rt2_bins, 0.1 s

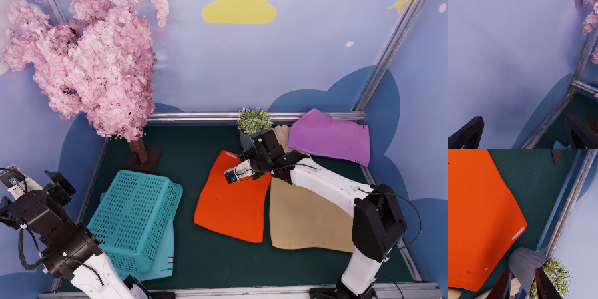R 410 -12 173, 58 43 -69, 57 40 72, 29. L 197 521 362, 67 73 -12, 74 -68 0, 91. Camera -125 78 885, 64 -3 -77, -3 -100 2

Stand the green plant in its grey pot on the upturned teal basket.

0 133 123 127 127 130 125 172 128 128 128 128 128 128 0
